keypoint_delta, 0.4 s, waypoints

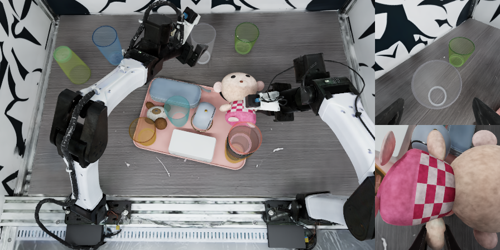R 189 731 292, -51 84 19, -5 -25 97, 18. L -4 715 517, 62 50 61, 70 1 -72, 89. Camera 873, -3 95 31, 100 3 0

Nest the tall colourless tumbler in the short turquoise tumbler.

R496562504502500508503503496 L519537526503502497496501503
